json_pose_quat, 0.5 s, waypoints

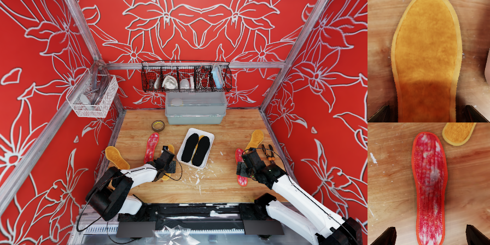R 194 -269 93, 49 -10 -86, -20 -98 1, 79. L 260 184 14, 53 -4 -85, -8 -100 0, 82. Camera -133 76 886, 64 0 -77, -1 -100 0
{"right": {"position": [0.194, -0.269, 0.093], "rotation": [0.029, 0.961, -0.095, 0.260], "gripper": 0.079}, "left": {"position": [0.260, 0.184, 0.014], "rotation": [0.012, 0.960, -0.039, 0.278], "gripper": 0.082}}

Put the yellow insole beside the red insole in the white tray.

{"right": {"position": [0.194, -0.269, 0.092], "rotation": [0.029, 0.961, -0.094, 0.259]}, "left": {"position": [0.251, 0.189, -0.002], "rotation": [0.011, 0.963, -0.041, 0.265]}}
